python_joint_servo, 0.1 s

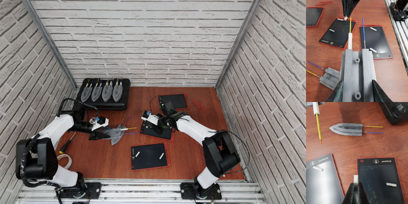R joints 29 92 61 -25 -29 -38, 307 -45 133, 19 66 -73, 96 -27 1, 5. L joints 5 86 57 -61 55 89, 256 184 155, 5 -82 -58, -100 -8 2, 42. Camera -134 -58 910, 63 0 -78, 0 -100 1
right.servo_j([0.503, 1.598, 1.060, -0.441, -0.514, -0.657])
right.gripper.move(0.005)
left.servo_j([0.083, 1.503, 0.999, -1.058, 0.954, 1.550])
left.gripper.move(0.042)

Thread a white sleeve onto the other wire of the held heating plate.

right.servo_j([0.510, 1.550, 1.171, -0.738, -0.660, -0.908])
right.gripper.move(0.000)
left.gripper.move(0.000)
